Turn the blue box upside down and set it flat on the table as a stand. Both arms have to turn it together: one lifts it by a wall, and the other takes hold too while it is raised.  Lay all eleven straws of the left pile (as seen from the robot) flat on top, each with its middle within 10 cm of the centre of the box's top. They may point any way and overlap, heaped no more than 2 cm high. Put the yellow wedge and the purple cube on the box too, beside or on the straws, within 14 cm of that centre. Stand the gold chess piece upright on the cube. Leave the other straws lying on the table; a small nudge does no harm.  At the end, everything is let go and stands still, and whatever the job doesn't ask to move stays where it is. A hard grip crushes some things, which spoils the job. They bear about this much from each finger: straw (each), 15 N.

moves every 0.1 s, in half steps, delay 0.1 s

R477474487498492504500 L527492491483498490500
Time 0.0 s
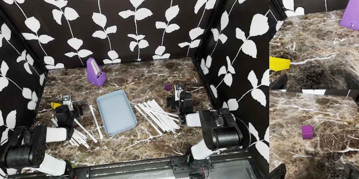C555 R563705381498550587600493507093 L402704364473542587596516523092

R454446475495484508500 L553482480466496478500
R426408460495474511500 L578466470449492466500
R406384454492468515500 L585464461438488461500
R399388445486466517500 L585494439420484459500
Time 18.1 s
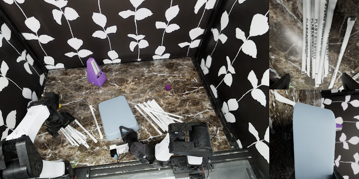C555 R482697325439521576494403522041 L408702324499600499559501581083

R509512509497504494520
R507520513485504488538
R505528513475504485521
R501536512464502482523
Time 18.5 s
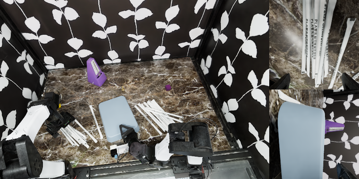C555 R483699325440525576491404525074 L408702324499600499559501581083

R499542512454500481513
R506552501448500476507
R515556488445498472500
R522552478443498472500
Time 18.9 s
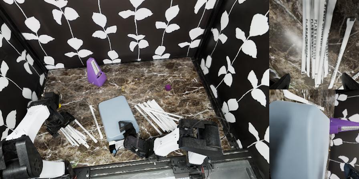C555 R482702327443542571487411543092 L408702324499600499559501581083

R529544475441498471500
R535536476441498471500
R537528472441498471500
R541484454441498471500
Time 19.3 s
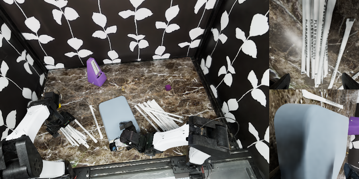C555 R484706326448561559479424561092 L408701324499600499559501581083

R545440438439500471500
R571424477444520482500
R606438524445540484500
R642486568450556482500
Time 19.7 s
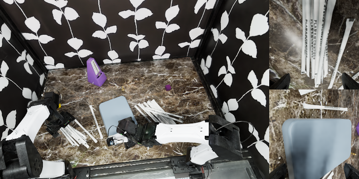C555 R486693324451576543481443580092 L408701324499600499559501581083

R646506584453562485500
R630500584456562493500
R613484587462560502500
R605478590465562506495
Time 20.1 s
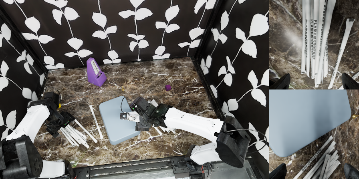C555 R507691343469585543511458590092 L408701324499600499559501581083

R603486592465562508495
R601504589461562508491
R601514589461562508494
R597522589461562510491
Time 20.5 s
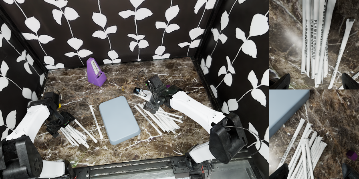C555 R523686364480587544547469583084 L408701324499600499559501581083

R595526589462564512494
R593536587462564514488
R591540586464566516491
R591544586464566516485
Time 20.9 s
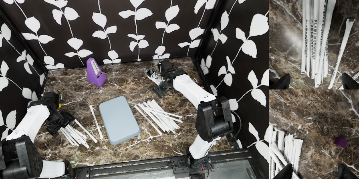C555 R538689382488591540572480566073 L408701324499600499559501581083

R589546586464566516489
R574566564466556514489
R558586540468546513494
R530572501473528509500
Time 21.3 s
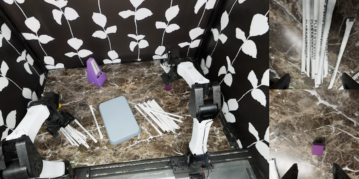C555 R554697404496594534593491536054 L408701324499600499559501581083

R512544485479516508500
R500514482485506506500
R498502482489502505500
R500502482489502505500
